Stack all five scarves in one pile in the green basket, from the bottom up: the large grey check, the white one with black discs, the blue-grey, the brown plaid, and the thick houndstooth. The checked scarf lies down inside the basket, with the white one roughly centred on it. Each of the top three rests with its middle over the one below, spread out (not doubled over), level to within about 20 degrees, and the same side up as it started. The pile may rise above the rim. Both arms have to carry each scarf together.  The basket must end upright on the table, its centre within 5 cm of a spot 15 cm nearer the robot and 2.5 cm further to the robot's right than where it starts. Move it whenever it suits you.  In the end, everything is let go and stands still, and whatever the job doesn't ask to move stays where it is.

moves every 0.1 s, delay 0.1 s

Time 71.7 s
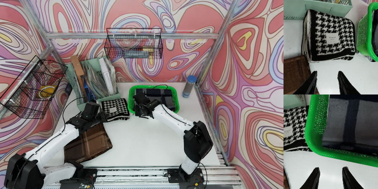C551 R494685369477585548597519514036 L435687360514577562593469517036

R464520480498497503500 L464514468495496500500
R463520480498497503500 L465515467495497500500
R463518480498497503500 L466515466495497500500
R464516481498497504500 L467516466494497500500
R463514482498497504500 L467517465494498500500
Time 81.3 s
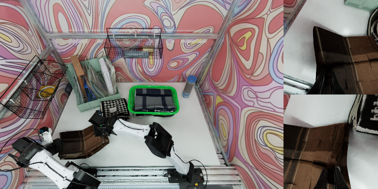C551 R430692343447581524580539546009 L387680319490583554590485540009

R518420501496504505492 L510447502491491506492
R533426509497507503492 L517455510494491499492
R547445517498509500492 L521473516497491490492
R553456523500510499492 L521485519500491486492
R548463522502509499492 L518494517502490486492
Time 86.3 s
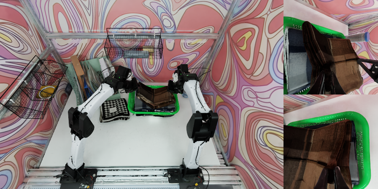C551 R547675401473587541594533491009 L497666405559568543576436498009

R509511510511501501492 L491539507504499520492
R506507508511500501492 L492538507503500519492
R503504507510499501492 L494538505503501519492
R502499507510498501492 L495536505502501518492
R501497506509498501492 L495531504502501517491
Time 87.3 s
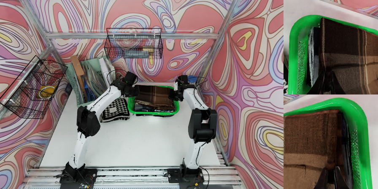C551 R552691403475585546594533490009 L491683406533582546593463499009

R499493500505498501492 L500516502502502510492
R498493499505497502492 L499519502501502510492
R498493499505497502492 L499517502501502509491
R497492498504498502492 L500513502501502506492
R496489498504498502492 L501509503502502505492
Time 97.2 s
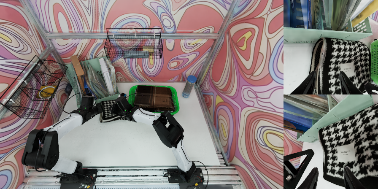C551 R448694382433557548570570515041 L426696385510573567591466523041

hold
hold
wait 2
L500513500
L501525500
L501537500
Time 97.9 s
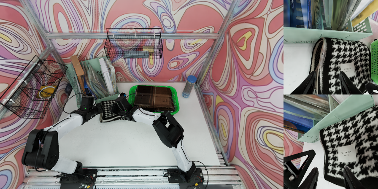C551 R448694382433556548570570516041 L426698384510573568591466523041

L501542502
L502534504
L502524507
L502514506502500499485
L502514501499500500485
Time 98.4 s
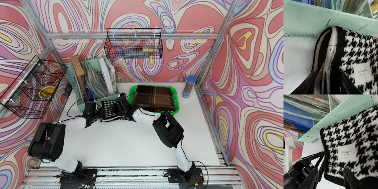C551 R448694382433557548570570515041 L426709385511571570591465522035

L501514496497500500491
L502514494495501500500
L502513494495501500500
L502513494495501500500
L502512494495501500485
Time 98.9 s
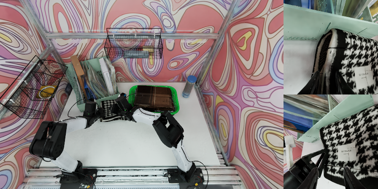C551 R448694382433557548570570515041 L425710386509570570591466522027

L502511494495501500485
L502508494496501499492
L503502497
L503496500
L502495502
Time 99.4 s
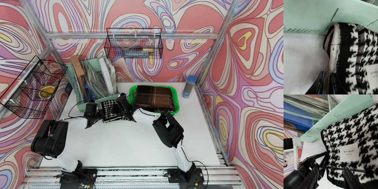C551 R448694382433557548570570515041 L425714384509574566591467524012

L501495502502500499487
L501495502502500500487
L501495502502500500492
L500495503502499500492
L499495503502499500492
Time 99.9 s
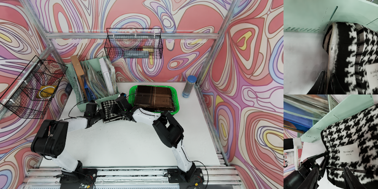C551 R448694382433557548570570515041 L425714384510575566591467524009

L499495503
L499495503
L493491497
R500500499 L487487492
R501502498 L479487484
R501503497499499500500 L471493479
R502505495498498500500 L466501473497501502492
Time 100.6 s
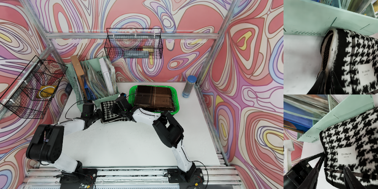C551 R448694382433557548570570515041 L421708381511571570590464523009

R502507493497497500500 L467506471496502502492
R503507494497497499500 L478506479497503502492
R504508493497497499500 L482505481498504501492
R505510493497498498500 L485505484498504501492
R505510494497498498500 L484505483498503501492
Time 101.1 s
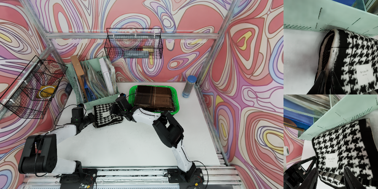C551 R448695381431557545569571516041 L410709373509572569590465525009

R505509495497498498500 L487504486498503501492
R505508495498498498500 L490505488498503501492
R505508495498498498500 L491506489498503501492
R505508495 L492507490498503501492
R506508496 L492506490498502501492
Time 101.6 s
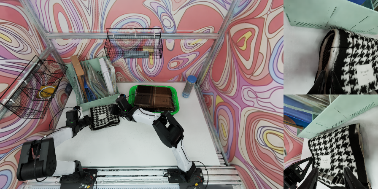C551 R448695380431558543569571516041 L405709369509572569590465524009

R506509496 L493506491
R505508496498498498500 L493505491
R505507496 L493505492
R505506497 L495505494
R504505497 L497504495
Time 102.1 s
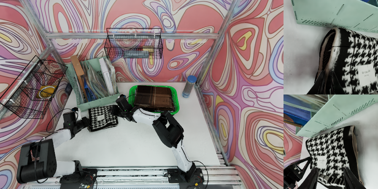C551 R448696379431559541569571515041 L403710367510572569591465524009

R504505497 L499504496
R504505498 L499504496
R504505498 L499504496
R503504498 L499504496
R502501499 L499504497
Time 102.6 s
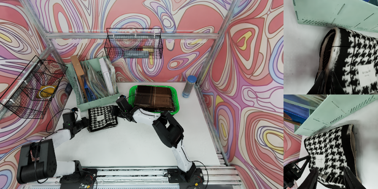C551 R448698378431560540570570516041 L403710367510572568591466524009

R501499500 L500503497
R501497501 L500502498
R501497501 L500502499
R501497501
R501497501
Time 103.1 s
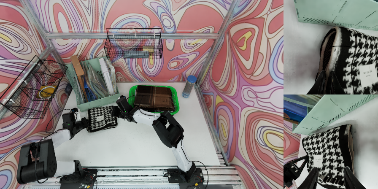C551 R449699378431561539570569516041 L402711366510573568591466523009

R500497501
R500497501
R500496501
R500496501
R499508502
R498520503
R497533504
R495544505
R496547505
R497544503
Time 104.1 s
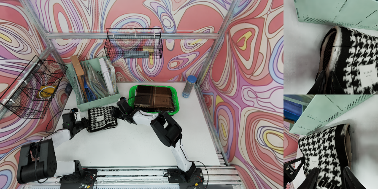C551 R448707378431560540570570516041 L402711366510573567591466523009

R498527502500500501485
R497515503501500502485
R497510503500500501491
R498512502
R499513500
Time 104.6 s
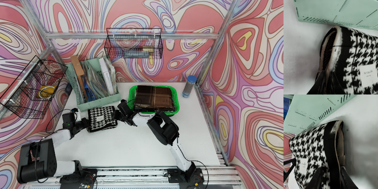C551 R448710379430559540569570517026 L402711366510573567591466523009

R499513500
R499512500499501499486
R499510500499501499486
R501510499498501498492
R501510497498500498495
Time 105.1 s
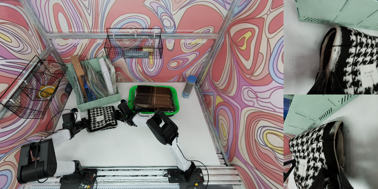C551 R447711379429558541568571518017 L402711366510573567591466524009

R501509497498500498495
R501509497498500498495
R502509497498500498483
R503508498498501498490 L502499501
R503508498498501498490 L502499500
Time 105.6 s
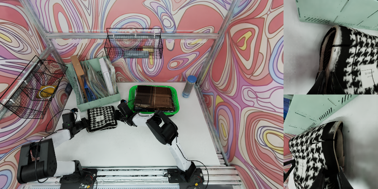C551 R447711380429557541568571517016 L402711366509573567591466524009

R503508498498501498490
R503508498498501498490
R503507499498500497490
R504507499498500497490
R500499498 L503494501
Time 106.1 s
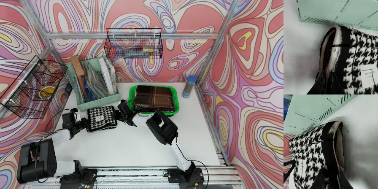C551 R447712380429558541568572517016 L402711366509573567591466524009

R497492496 L506489502
R493482496 L510481503
R490475496 L515474504
R485467494 L520470505
R479459493 L524469505501502498492
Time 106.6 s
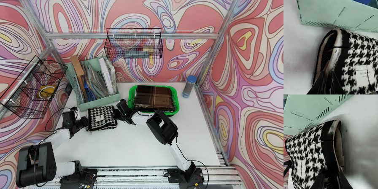C551 R448711380434564539572568512015 L403705367506573568591468526009

R478460493504499504490 L521479502500503497492
R480461494505498506490 L512490498498502498492
R484465498506498508490 L502499496497499499492
R486465501506498508490 L499499498
R486464502507497509490 L499499499
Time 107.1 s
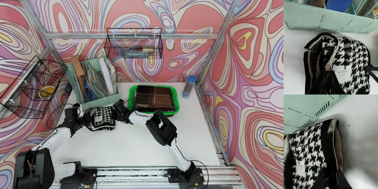C551 R446710377437567538575565510014 L409700368511572568591466522009

R485463502507497509490 L498499499
R486464502507497509490 L498499499
R487465503506498508490 L498499499
R489468503506498507490 L498498500
R492472502505498506490 L498498500
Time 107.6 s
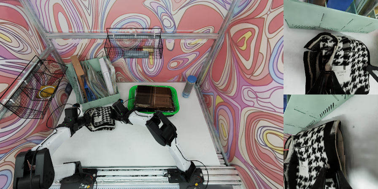C551 R443707378434564539573567512014 L409700368511574567591466523009

R495480501503499504490 L498498501
R498489501502499502490 L499498502
R500497500 L499498502
L500498502
L500498502
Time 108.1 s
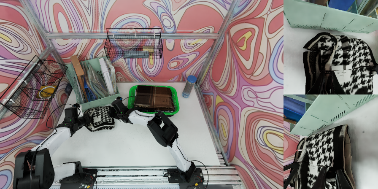C551 R442702378432561541570569515013 L409700367510574567591466524009

L500498502
L499498502
L500498502
L500499502
L501499501
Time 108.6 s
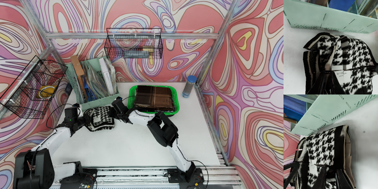C551 R442702378431560540570570516013 L409700367509574567591467524009

R501486501 L500484501501500498492
R501472501 L501469501502501496492
R502450501 L504448502502501494492
R504434502500501498490 L507438500501501492492
R513430502499502497490 L513433502502502490492
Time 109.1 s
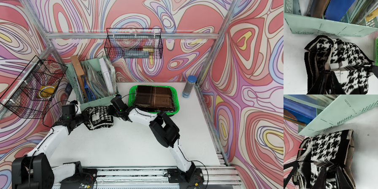C551 R441688379430558541569571517013 L409687369511572568590463523009

R522436502498502495490 L519433503502502488492
R531448503496503493490 L525437503500503487492
R535457504494503492490 L529439503500503486492
R538461504493503492490 L532440506500504486492
R538460503493503492490 L532444506499504486492
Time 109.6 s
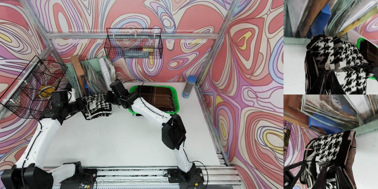C551 R447657382430555545567572518013 L416658372521565573585451519009

R541471503493503492490 L536460508498504487492
R544483503494503491490 L540473510498505488492
R545501504493503489490 L542483511497505489492
R547512507493503487490 L543492515497504491492
R548512509495503488490 L544494517499504492492
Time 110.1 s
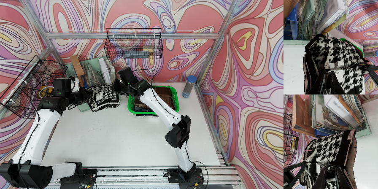C551 R461643385435559548572568514013 L430645376533564570580442516009

R549511509496503489490 L544496519501503493492
R536508505497502492490 L530495516503502494492
R537510506497503492490 L529493520504501495492
R539513507497503491490 L530491523505500495492
R546516510496505490490 L538491526505500494492
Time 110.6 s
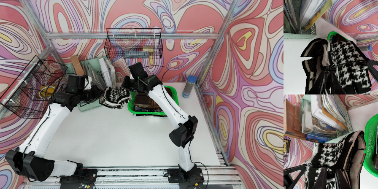C551 R475642388441563550577562513012 L445646380541563566577437512009

R538515509496504491490 L529494521504500495492
R540514509497505492490 L528495521504499495492
R541513509497504491490 L530493522504500495492
R548513511497505491490 L538491526505500495492
R539511509497505493490 L530493521504500496492
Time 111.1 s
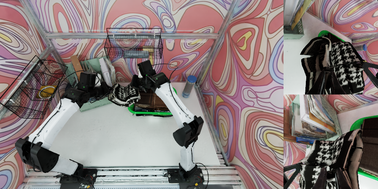C551 R490643392448568552582557509012 L460646386547560565574433509009

R539510508497504494490 L530496520504500495492
R541511508497504494490 L531496520503500495492
R547514511496505494490 L538493524504501494492
R539515509496505494490 L530494521504500496492
R538514508496504495490 L531496519503501496492
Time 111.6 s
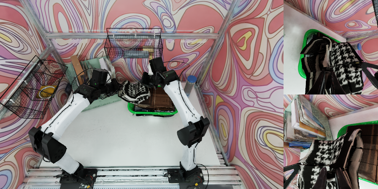C551 R504642397453569555584554505012 L474646391552557563571430505009

R539514508496504495490 L533496520502501495492
R546514510496505495490 L540494523503501494492
R540514508495505496490 L529498519502500496492
R538513507495504496490 L532501517501501496492
R539513506495503496490 L534499518501501496492
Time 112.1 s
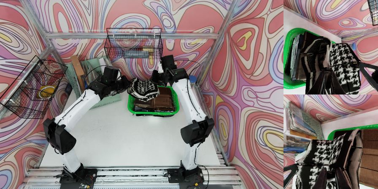C551 R517642400457570557586551502012 L486646396556555562569427503009

R546511509496504496490 L541496521502502495492
R537510508496504497490 L529501516501501496492
R535513508496503497490 L528510515500501499492
R535519509495503496490 L529513516500501500492
R542524511495504496490 L535511519501502500492
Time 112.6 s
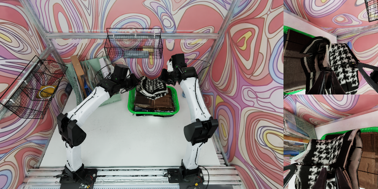C551 R530642403461570559587549500012 L500646401561552560566424499009

R540537510494504495490 L522526517501501507492
R530551507494503495490 L509540512500499514492
R519554503494501495490 L499543508500499517492
R517548504497501495490 L493544506501499520492
R517537506501501495490 L490543507503499521492
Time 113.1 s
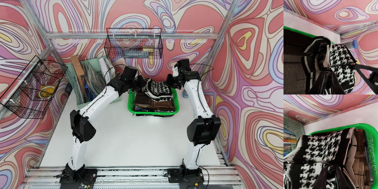C551 R540658403465576554589545495012 L506656403556559558574432498009

R518529506503502495490 L489539507503499520492
R517527506502503494490 L489541506502499520492
R516526506501503494490 L490542506501499520492
R517525505500504494490 L490541505500499519492
R517526503499504494490 L490540504500499517492
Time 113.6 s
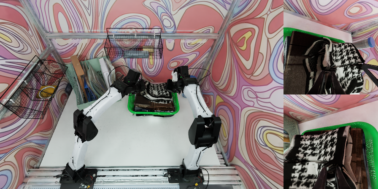C551 R542665404466575557591542498012 L504663404544565561585447495009

R516525501497504494490 L492535504499500515492
R515524500497503495490 L493533503499500513492
R514524499496503495490 L494532503498500513492
R514525498495503495490 L495531502498500513492
R514526498495503494490 L495531502498500513492
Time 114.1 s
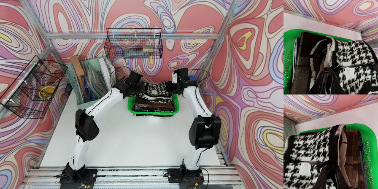C551 R543669405469574559592540499012 L501669405537569562590457496009

R514527497495503494490 L495528502499500512492
R514526497494503495490 L496525501499500510492
R513524496494503495490 L497521501499501508492
R512522496494503496490 L497520501498501507492
R512522496494503496490 L497520501498501507492
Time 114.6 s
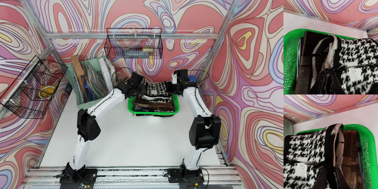C551 R544670405470574560593538499012 L501671405532571563592462496009

R512521496493503496490 L498521501498501506492
R512521496493503496490 L498520501498501506492
R511520496493503497490 L498518501498501505492
R508519496494503498490 L498513500498501504492
R505517496495502498490 L499507499
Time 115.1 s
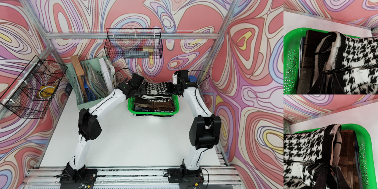C551 R546672405473576560593536496011 L500675406529573562594466496009

R501514497495501499490 L500503498
R499510498496500500490
R498509499497500500490
R498507499
R498505498
